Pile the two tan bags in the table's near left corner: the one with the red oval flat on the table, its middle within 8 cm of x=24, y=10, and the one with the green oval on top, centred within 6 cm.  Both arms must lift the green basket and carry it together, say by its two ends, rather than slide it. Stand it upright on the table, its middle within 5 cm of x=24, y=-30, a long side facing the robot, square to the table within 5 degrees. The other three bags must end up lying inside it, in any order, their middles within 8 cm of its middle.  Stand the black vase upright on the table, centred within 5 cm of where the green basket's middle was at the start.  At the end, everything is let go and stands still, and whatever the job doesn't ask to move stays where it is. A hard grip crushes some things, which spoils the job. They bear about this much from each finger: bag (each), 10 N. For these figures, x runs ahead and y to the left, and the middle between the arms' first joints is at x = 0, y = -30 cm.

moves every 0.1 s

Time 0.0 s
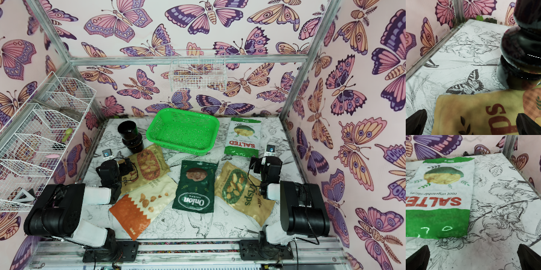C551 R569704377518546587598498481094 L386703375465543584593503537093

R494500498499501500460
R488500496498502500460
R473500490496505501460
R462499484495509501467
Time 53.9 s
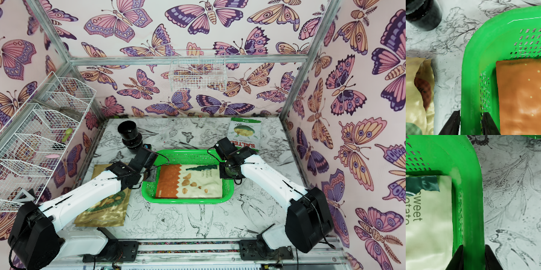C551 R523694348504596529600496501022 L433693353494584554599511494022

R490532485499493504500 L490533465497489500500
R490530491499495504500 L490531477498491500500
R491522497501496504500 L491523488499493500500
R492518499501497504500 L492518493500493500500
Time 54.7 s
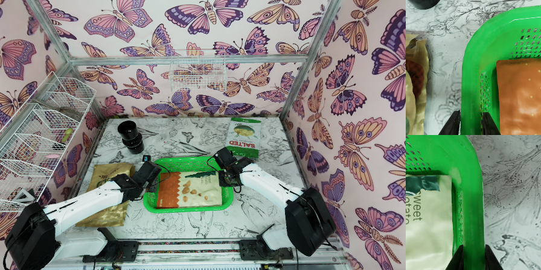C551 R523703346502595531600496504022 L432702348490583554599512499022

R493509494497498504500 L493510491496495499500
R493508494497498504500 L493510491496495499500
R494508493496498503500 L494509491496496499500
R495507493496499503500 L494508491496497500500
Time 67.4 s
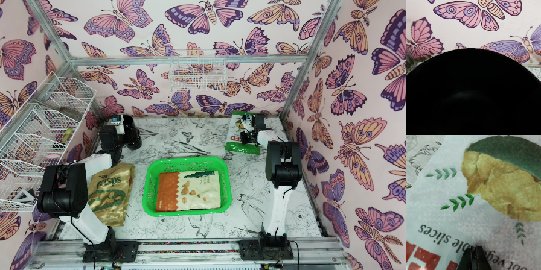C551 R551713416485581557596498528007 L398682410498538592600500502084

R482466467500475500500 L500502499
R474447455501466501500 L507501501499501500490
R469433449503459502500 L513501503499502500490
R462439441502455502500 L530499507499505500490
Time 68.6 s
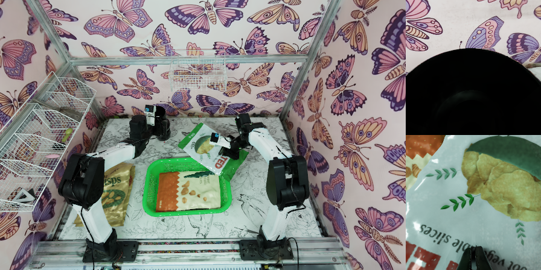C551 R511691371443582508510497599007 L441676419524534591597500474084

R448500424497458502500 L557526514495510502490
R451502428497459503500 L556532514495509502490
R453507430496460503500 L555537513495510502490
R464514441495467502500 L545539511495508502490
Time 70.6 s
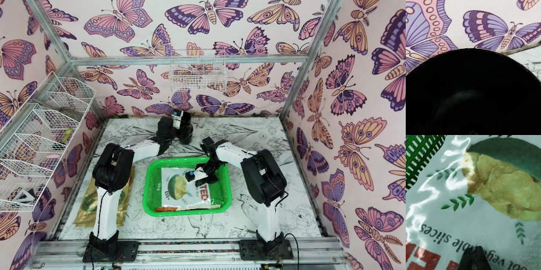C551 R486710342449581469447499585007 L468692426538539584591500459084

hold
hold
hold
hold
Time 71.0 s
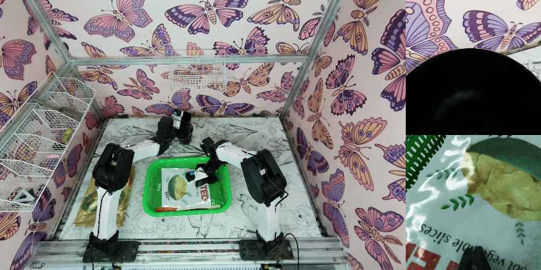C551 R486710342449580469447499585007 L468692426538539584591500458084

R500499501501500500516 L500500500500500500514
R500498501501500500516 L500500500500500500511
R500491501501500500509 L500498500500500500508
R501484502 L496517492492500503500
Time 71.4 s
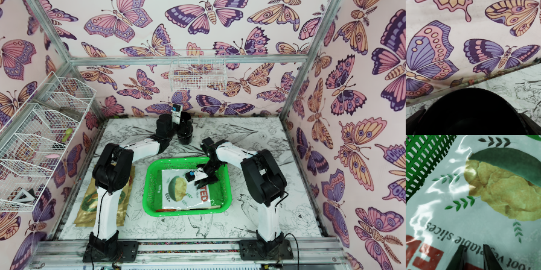C551 R486710341450580468447500585022 L470682429540526588591500458093

R507465502 L494525488487500505500
R511446504 L494520488486500506500
R527438504503500501500 L491516480486500506500
R542441502 L488516473486500506500
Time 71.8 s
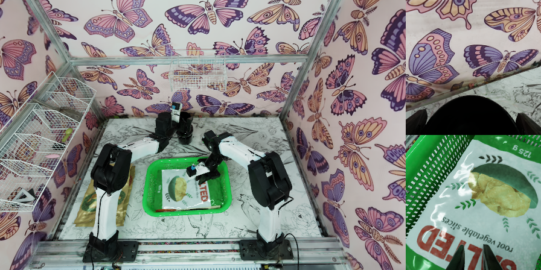C551 R489697343449580470446498584022 L469676428540524588591500458093

R562456498 L479517453485500506500
R573468495 L472524436483500507500
R569476493499498499500 L471528433482500507500
R560478492500496499500 L474524439484500507500
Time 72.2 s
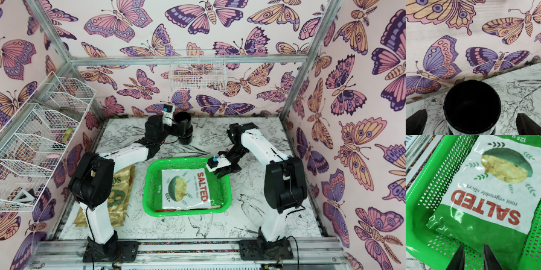C551 R510687344446579471451499587022 L463667413540523588591500458093

R544481492501494498500 L480527453485500507500
R534483493501494498500 L483536461483500508500
R522488494502495498500 L488547473481500508500
R514492495501496497500 L491557479480500509500
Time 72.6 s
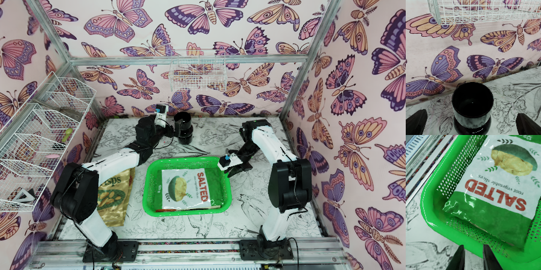C551 R518684343447579469448498585022 L459659406541519589591501458093

R510495496501497497500 L493561483479500509500
R508495498502498497500 L493562484479500509500
R508495499502499497500 L493560484480500509500
R507496499502499497500 L493559484480500508500
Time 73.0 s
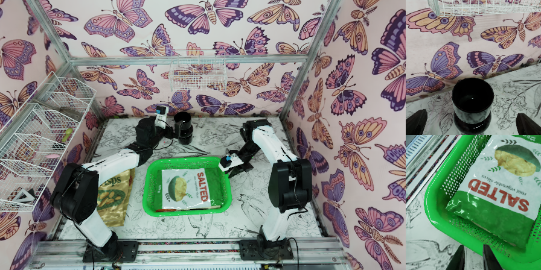C551 R519683342448579468446498584022 L459663405540523589591501458093

R506496500501500497500 L494553486482500508500
R505497500 L496539489485500506500
R503498500 L497527492489500505500
L497521494491500504500
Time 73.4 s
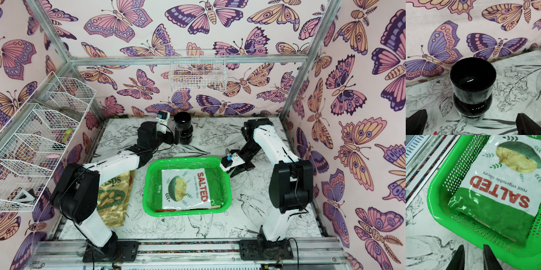C551 R521683342449580469446499584022 L458671403539533586591500458093

L498516496493500503500
L499511497496500502500
L499506498
L500502499
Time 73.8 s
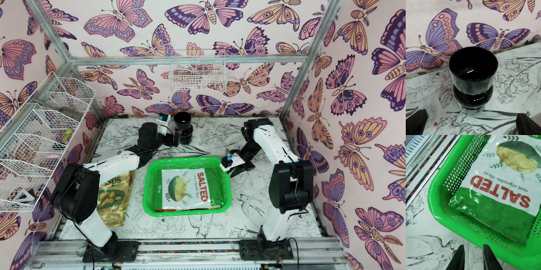C551 R521683342450581469446499584022 L458675402538538584591500458093

hold
L500498501
L500498501
L500498501
L501498501
L501498501
L501498501
L500498501
L500498501
L500498501
L501498501
L500498501
hold
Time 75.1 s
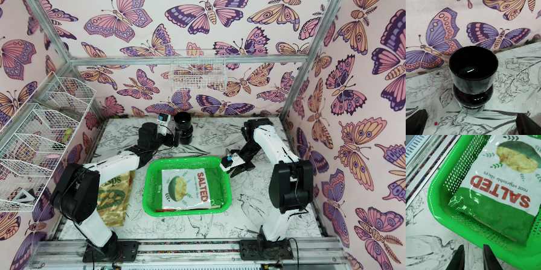C551 R521683342450581469446499584022 L458675402538538584591501458093

hold
hold
hold
hold
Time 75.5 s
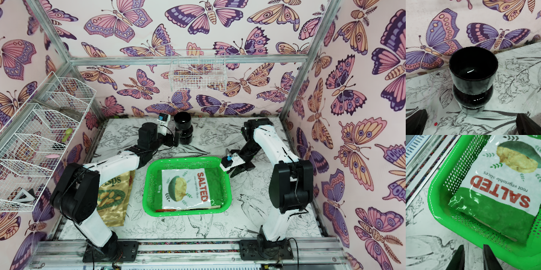C551 R521683342450581469446499584022 L458674402538538584591501458093

hold
hold
hold
hold
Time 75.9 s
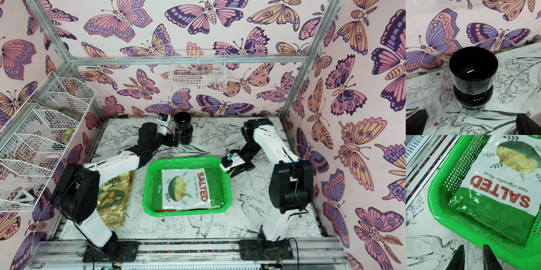C551 R521683342450581469446499584022 L458674402538538584591501458093

done
